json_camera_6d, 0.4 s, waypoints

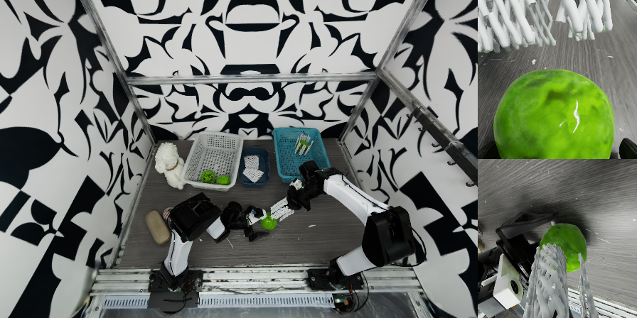R 192 201 840, -57 58 58, 79 58 20, 0. L 112 291 908, 92 13 36, 14 76 -63, 90. Camera 907, 0 -63 -78
{"right": {"position": [0.192, 0.201, 0.840], "rotation": [0.213, -0.572, 0.792, 0.792, 0.575, 0.202], "gripper": 0.000}, "left": {"position": [0.112, 0.291, 0.908], "rotation": [0.357, -0.634, -0.686, 0.138, 0.762, -0.633], "gripper": 0.090}}

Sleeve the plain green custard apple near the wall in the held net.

{"right": {"position": [0.192, 0.202, 0.841], "rotation": [0.214, -0.573, 0.791, 0.794, 0.574, 0.200], "gripper": 0.000}, "left": {"position": [0.119, 0.283, 0.908], "rotation": [0.337, -0.635, -0.695, 0.148, 0.764, -0.627], "gripper": 0.092}}
